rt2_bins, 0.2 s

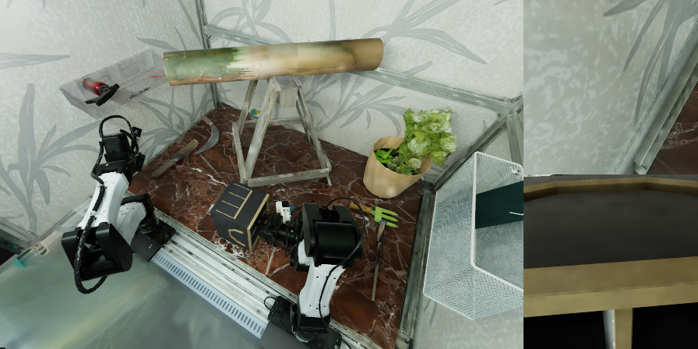R 168 -42 90, -15 98 -10, -2 -10 -99, 39. L 144 497 150, 42 73 -53, 50 -68 -54, 22. Camera -117 -236 782, 54 32 -78, 51 -86 0

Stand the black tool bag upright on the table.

0 128 127 128 128 127 127 145 128 128 128 128 128 128 195
